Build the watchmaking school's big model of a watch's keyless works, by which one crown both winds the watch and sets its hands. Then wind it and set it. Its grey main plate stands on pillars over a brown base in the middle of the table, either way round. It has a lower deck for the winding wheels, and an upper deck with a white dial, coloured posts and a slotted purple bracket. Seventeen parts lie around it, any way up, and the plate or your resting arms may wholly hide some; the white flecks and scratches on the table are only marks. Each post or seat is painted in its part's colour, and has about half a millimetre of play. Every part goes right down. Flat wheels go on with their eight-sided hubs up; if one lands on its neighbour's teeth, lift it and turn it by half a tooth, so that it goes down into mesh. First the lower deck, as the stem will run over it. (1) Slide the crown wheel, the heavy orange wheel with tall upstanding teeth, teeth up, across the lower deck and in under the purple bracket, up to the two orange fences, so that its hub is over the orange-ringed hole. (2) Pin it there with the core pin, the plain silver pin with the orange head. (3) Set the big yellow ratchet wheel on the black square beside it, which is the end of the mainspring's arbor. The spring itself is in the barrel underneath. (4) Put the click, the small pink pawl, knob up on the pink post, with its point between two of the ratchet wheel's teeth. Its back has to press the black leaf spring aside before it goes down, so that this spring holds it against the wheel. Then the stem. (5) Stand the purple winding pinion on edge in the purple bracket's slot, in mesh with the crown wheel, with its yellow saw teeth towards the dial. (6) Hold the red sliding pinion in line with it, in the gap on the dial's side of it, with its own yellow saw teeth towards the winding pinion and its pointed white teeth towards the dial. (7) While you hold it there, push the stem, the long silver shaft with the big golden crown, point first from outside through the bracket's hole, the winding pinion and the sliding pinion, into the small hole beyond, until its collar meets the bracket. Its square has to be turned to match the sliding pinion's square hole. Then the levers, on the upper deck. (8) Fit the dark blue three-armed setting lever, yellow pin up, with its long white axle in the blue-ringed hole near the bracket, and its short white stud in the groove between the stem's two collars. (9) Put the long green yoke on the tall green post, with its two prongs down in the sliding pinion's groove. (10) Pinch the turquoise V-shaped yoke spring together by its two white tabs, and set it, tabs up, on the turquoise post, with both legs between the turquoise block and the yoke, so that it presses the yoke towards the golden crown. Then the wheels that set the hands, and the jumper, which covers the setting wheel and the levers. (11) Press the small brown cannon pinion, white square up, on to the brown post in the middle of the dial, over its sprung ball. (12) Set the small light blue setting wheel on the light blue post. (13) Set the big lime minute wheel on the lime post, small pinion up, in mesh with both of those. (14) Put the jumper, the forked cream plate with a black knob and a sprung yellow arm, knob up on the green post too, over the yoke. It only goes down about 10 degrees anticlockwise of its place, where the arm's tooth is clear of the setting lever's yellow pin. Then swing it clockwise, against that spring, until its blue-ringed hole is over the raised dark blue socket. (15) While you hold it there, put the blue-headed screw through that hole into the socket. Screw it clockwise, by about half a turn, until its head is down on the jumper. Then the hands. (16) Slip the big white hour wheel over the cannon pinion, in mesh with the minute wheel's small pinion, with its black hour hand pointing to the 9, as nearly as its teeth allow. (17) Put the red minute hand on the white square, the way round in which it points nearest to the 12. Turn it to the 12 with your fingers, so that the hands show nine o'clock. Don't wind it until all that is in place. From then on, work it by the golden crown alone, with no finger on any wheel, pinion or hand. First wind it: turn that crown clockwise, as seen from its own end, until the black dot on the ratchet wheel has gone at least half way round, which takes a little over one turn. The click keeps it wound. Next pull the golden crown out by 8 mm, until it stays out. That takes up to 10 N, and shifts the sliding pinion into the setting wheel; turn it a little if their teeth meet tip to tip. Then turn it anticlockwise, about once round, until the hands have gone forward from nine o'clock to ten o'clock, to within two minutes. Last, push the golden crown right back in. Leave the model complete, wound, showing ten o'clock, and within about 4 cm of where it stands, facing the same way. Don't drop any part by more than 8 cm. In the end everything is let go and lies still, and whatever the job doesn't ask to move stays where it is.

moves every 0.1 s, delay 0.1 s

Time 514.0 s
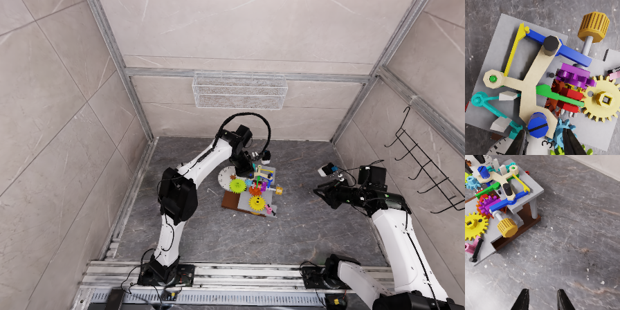C549 R586661351454568558579501562026 L525672373545589506520497402033

L503487509505469497500
L502487508505469497500
L501487508505468497500
L501487508505468497500
L500487509505468497500
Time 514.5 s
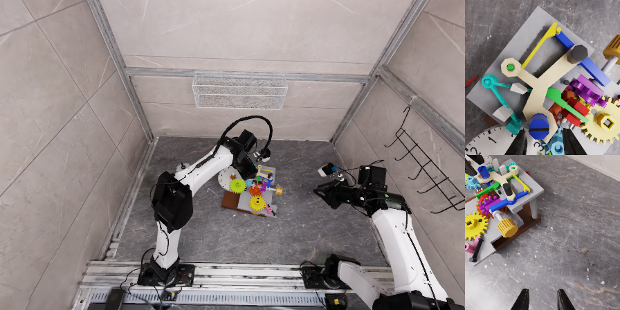C549 R586661351454568558579501562026 L527671373539589522551499414033

L499487508505468497500
L498488508505468497500
L497488507505468497500
L496488507505468497500
L496487507505468497500
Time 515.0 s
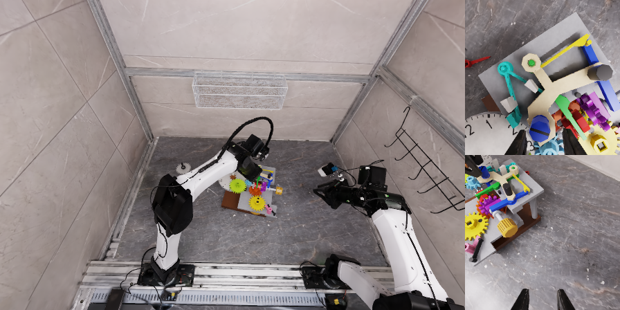C549 R586661351454568558579501562026 L528672373529590534576500435033

L496487506505468497500
L496487506505467497500
L496488507505467498500
L496491507504467498500
L494497507503467500500
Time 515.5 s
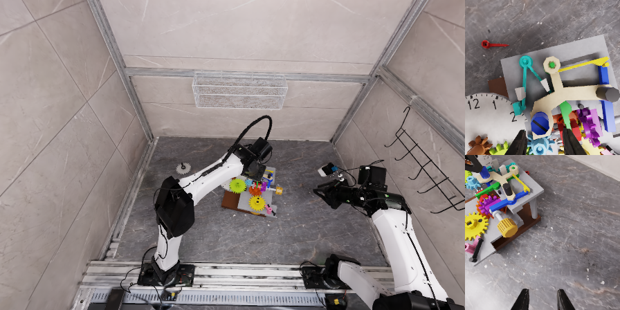C549 R586661351454568558579501562026 L529668374520588544592499461033

L493501505501468501500
L492501504501468501500
L491500503502468501500
L490500502502468502500
L490500501502468503500
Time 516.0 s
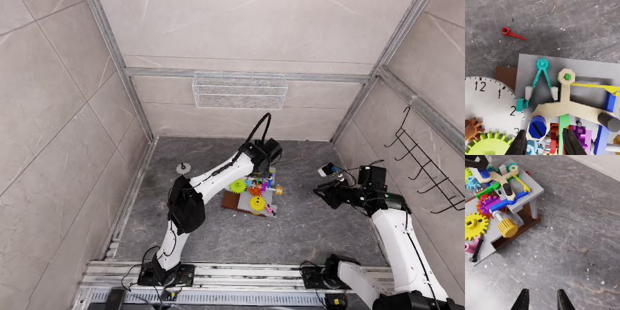C549 R586661351454568558579501562026 L530668375505588547600498494033

L490501500501468503500
L488502498501468504500
L486502497501468504500
L485502496501468505500
L483503494500476506500
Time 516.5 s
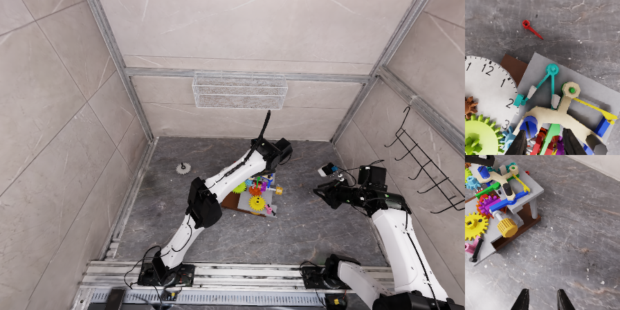C549 R586661351454568558579501562026 L532667377492588547596494528033

L482504493499484507500
L482503492499491508500
L487500497501494507500
L490499499502496506500
L492499500502496506500
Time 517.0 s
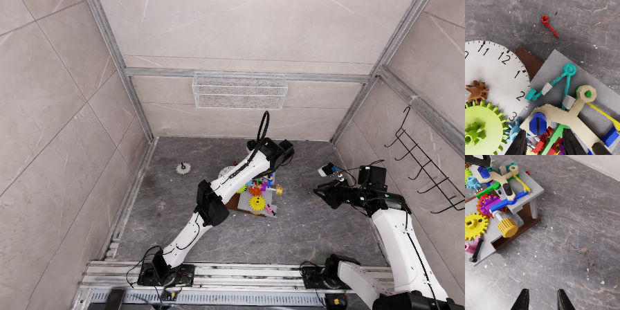C549 R586661351454568558579501562026 L529668376485588544592497539033

L494500500501497505500
L495501499500498504500
L495502498499499504500
L496502498498500503500
L496501497497500503500
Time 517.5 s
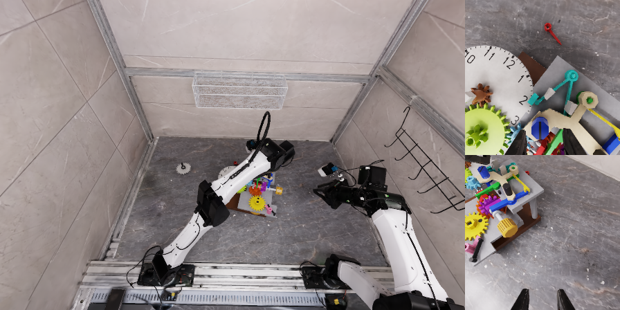C549 R586661351454568558579501562026 L529668377482587547591497541033

L496501497497500503500
L496501496497500503500
L496501496497500503500
L496501496497500503500
L496501496497500503500
L494504495499500501500
L493508495501500500500
L495506499502499499500
L505498508505499493500
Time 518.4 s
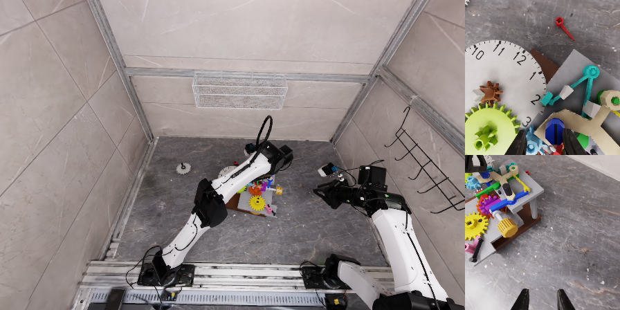C549 R586661351454568558579501562026 L524672372475587542591507540033

L510498515506498492500
L511501517506498492500
L511503517506498492500
L511503517506498492500
L511505518506497492500
L511507518506497493500
L511507518506497493500
L511507518506497493500
L511507518506497493500
L511507518506498493500
L511507517505498493500
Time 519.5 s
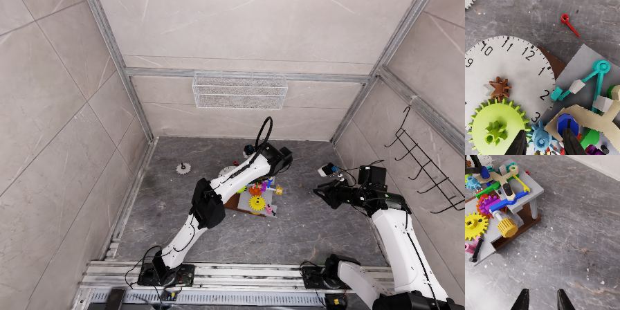C549 R586661351454568558579501562026 L524672373474587543591507541033

L510506515504498493500
L510506515504498493500
L510506515504498493500
L510506515504498493500
L510506515504498493500
L510506515504499493500
L510506515504499493500
L511506515504499493500
L511506515503499494500
